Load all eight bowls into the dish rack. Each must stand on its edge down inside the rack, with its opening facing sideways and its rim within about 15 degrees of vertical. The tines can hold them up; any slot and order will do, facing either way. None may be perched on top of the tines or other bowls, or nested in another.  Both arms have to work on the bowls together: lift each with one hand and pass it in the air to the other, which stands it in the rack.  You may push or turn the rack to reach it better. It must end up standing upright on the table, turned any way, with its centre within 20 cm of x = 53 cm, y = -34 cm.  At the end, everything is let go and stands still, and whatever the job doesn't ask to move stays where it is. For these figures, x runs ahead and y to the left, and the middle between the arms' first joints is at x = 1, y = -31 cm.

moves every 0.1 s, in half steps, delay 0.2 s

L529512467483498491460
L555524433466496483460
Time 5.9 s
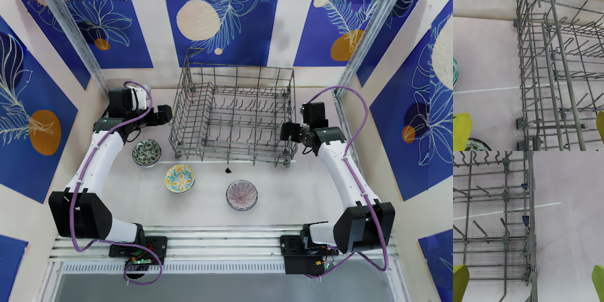C559 R564690383502579561599507488093 L435677398531562572595471485093

L581502393461502478472
L589468366467504480492
L574432345475504479500
L561416339479502480500
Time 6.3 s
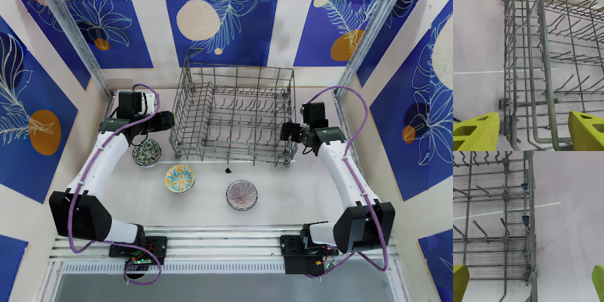C559 R564690383502579561599507488093 L445680389536570562592464487048

L544422333477500479500
L536434332473498481500
L547458348469502480500
L562472367469504480500
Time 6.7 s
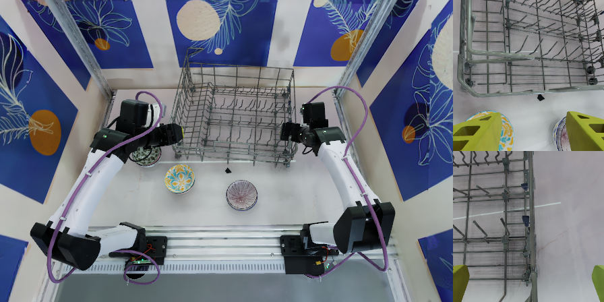C559 R564690383502579561599507488093 L457669365546571554588454486047

L587524419463508489500
L603568463460508498500
L604608501460504509500
L602632519462500515500
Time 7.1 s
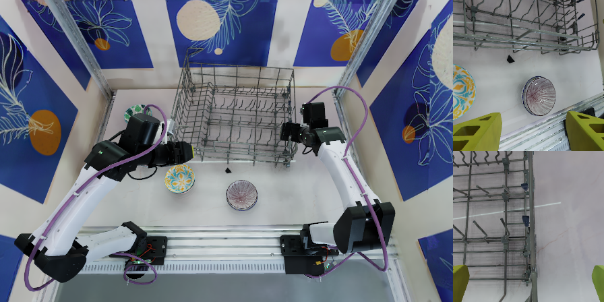C559 R564690383502579561599507488093 L471668345556575536582444487047

L594648518466498518500
L588638511473498515500
L573630491475498516500
L561630479476498518500
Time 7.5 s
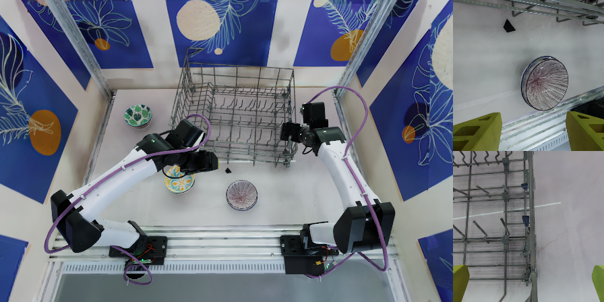C559 R564690383502579561599507488093 L487694345546588514589454497047

L542608463478500518500
L529584457483502517500
L519548465490502510500
L511528474493502507500
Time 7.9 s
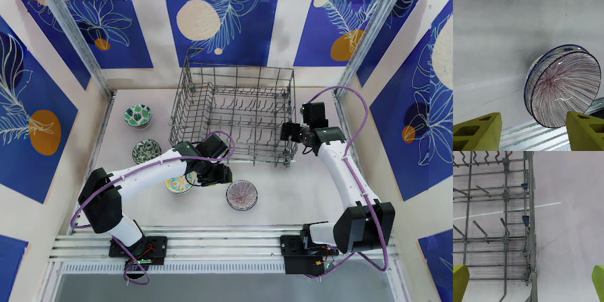C559 R564690383502579561599507488093 L494711341537593503593463500047

L503516484495500505500
L498514491497498506500
L497512493
L497512493
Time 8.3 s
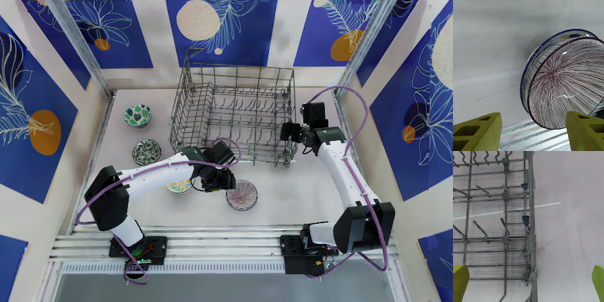C559 R564690383502579561599507488093 L496715337535594500594465499047

L497512493
L495512493
L495512493
L495508495
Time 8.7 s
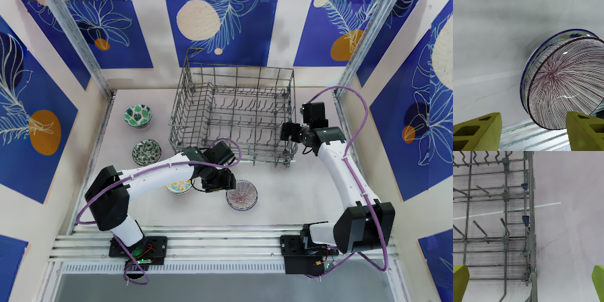C559 R564690383502579561599507488093 L497715337534594500594466500047

L496506497
L498504498
hold
hold
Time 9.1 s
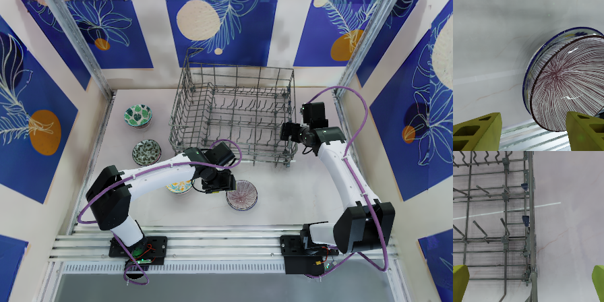C559 R564690383502579561599507488093 L496716337533594499594467500047

hold
L508512501503500496500
L520524502507500493500
L520534500507500495500
L520534502505500497500
L515524507
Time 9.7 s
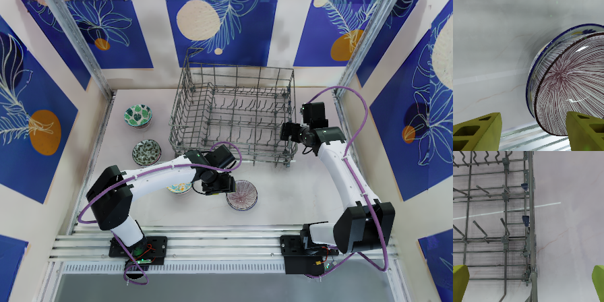C559 R564690383502579561599507488093 L496719336533595499595467500047

L511516508502498498500
L509504508
L511500506
L509496506
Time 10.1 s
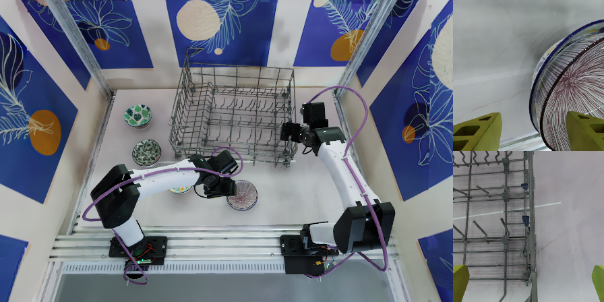C559 R564690383502579561599507488093 L497724335532595499595468500047

L509496506
L509496506
L507496505
L507496505
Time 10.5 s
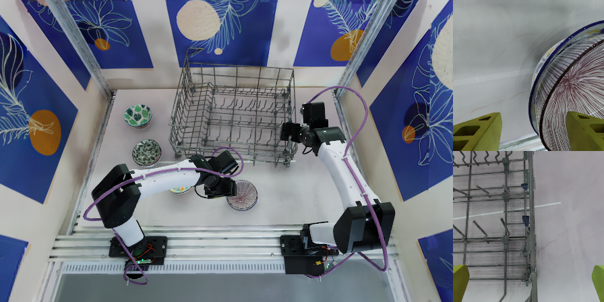C559 R564690383502579561599507488093 L498724335532595500595468500047

L505496505
L504496503
L504496503
L502496502
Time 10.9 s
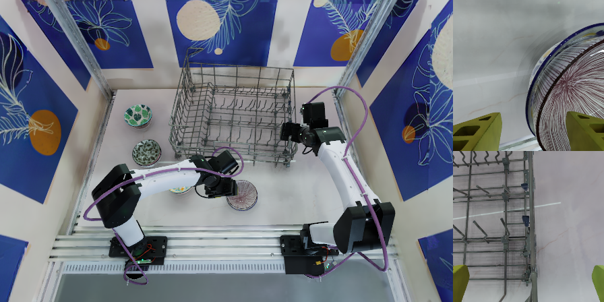C559 R564690383502579561599507488093 L498724335532595500595468500047

L502496502
L502496502
L502496502
L502496502
L502496502
L502496502
L502496502
L502496502500500498460
L502494502500500498460
L502494502500500498474
L500496500500500500495
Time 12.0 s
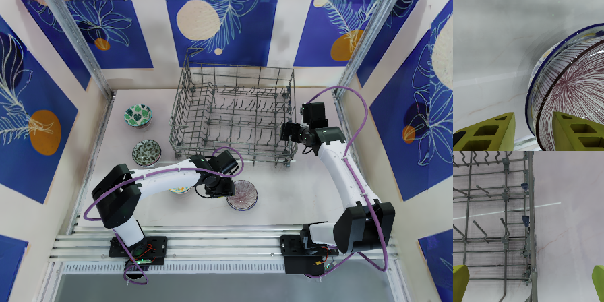C559 R564690383502579561599507488093 L498724336533595500595467500005

L500496500
L500496500
L500496500
L500496498
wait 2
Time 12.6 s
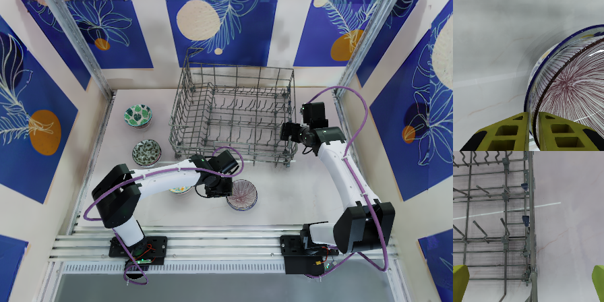C559 R564690383502579561599507488093 L498724336532595501595468500005

hold
R487494504502492498460 L487478491497500506496
R474490507502486498460 L475460483492500511496
R459480511504478499467 L477436483492500509496
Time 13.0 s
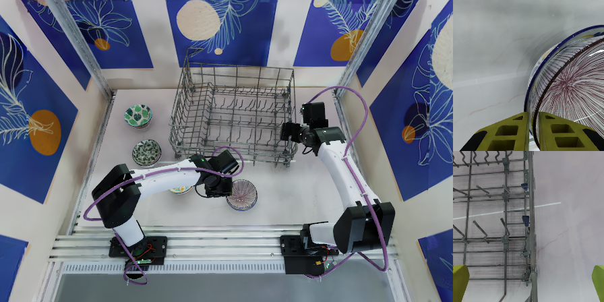C559 R564690383502579561599507488084 L498724336532595501595468500005

R444472514507472497486 L480422486495500505496
R432460518511466498493 L489402506511508498496
R427454519513464498500 L495386526526516493496
R424454516513464498500 L483362556547520487496
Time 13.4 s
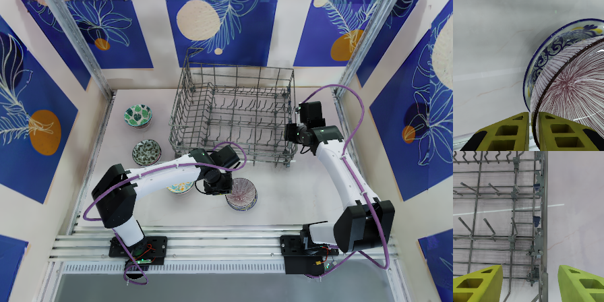C559 R560689384498579562600506495041 L497716335528596498596472501005

R420454515513462498500 L468348582562520485496
R419452511513462498500 L447340596574516488496
R419452509515462499500 L435338604583514491496
R420450505515462499500 L432342599588510498496
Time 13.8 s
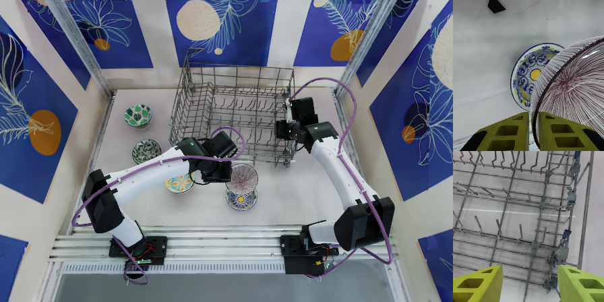C559 R549684385488576564599506512041 L496697343535593514594467487005

R418452503515462499500 L433346595589508503496
R416450500515462499500 L435346594592502507496
R417450498515462499500 L437340596596498508496
R418450495516464499500 L439336594600490511496
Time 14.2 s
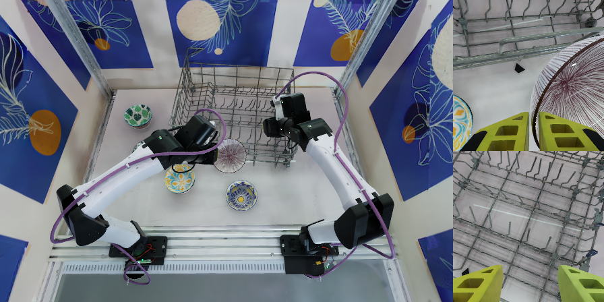C559 R537678385477573565596504529041 L485677356535582545593475472005

R418452491516464499500 L438332590601484513496
R423454489514466501500 L444350581595478514496
R425452490516466501500 L445372573589472515496
R430452491514470503500 L458406561575468514496
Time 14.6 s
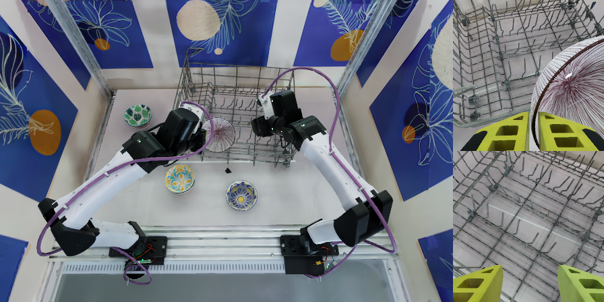C559 R526673384467569564589501545041 L477659366529561574594497466004

R433456487514470503500 L470426549567468513497
R439458488514474503500 L487446538560470507497
R445462488512476502500 L499462528552474504497
R451464489512478502500 L510482520543480500497
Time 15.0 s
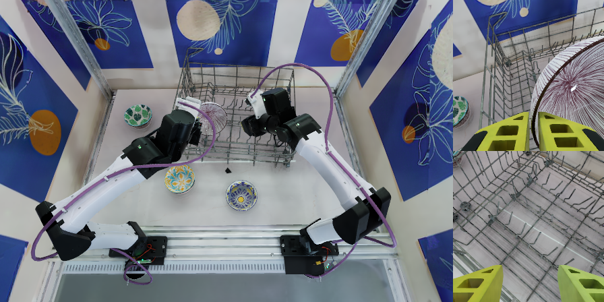C559 R517668382459566562583499556041 L471653374513540591596519478004

R457466492512480502500 L519500516535482498497
R463470491510484502500 L525514519525490499497
R467472494509486504500 L531526520516494499497
R470472496507488503500 L514512525515494495497
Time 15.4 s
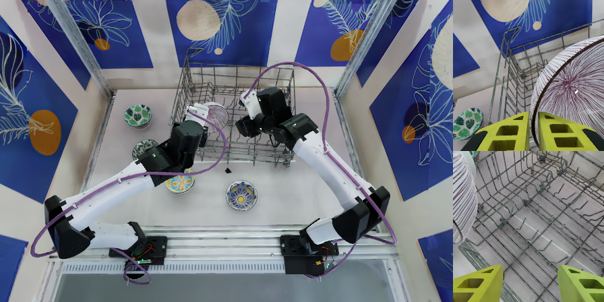C559 R512666380454565561578497562041 L473656376505528596594530486004

R474474497507490503500 L501494527514492490497
R478476498507492503500 L496480522514492488497
R480480496506492503500 L497476516515494487497
R484480499506492503500 L495476513515494487497
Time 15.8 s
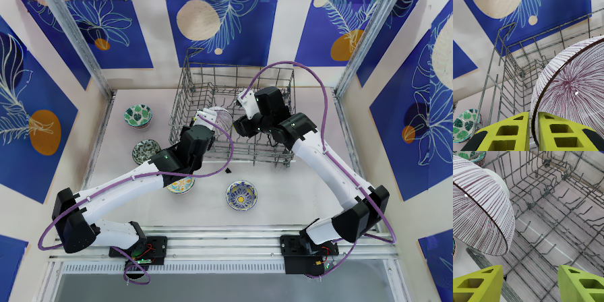C559 R510664380452564560576496565041 L476662378504529596593535486004

R484480499506492503500 L496474511515494487497
R484480499506494503500 L496478511515494487497
R486480499506494503500 L494478511512494488497
R486484499506494503500 L494480509512494488497
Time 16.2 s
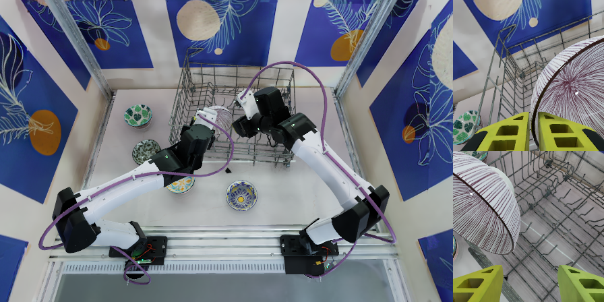C559 R509664379451563560576496565041 L477661379504527596593534487004

R490490500504496503500 L497482507510494490497
R494496501 L499484504508496491497
R495494503 L502486502505498493497
R497494504 L502492502
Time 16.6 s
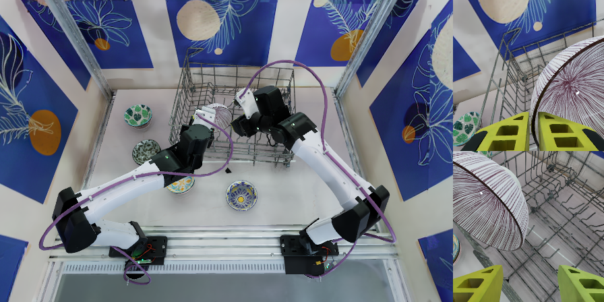C559 R508663379450562560574496567041 L476661380502524597594532490004

R497496504 L502496500
hold
hold
hold
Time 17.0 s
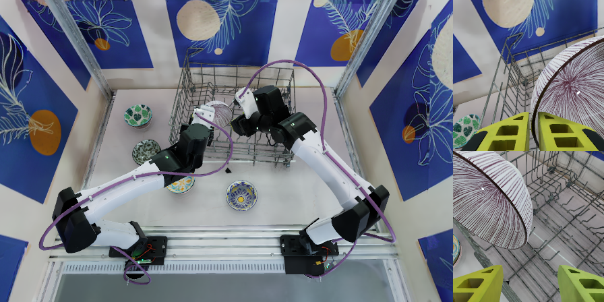C559 R507662379449562560574496567041 L476659380502522598595530491004

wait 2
R504512503491512494500
R505522505484524489500
R490516512486522489500
R480512519487516491500
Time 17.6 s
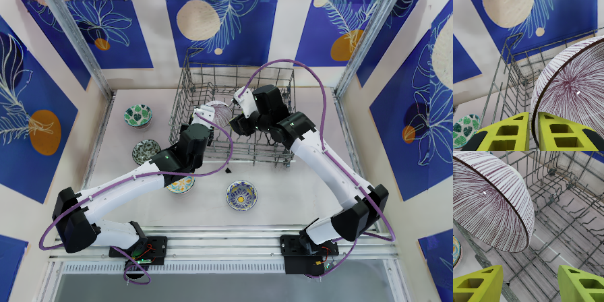C559 R505661380449562560574496567041 L476659380502522598595530491004

R485514526491514494500
R492516529491512494500
R502520521491512494500
R508518514493510495500
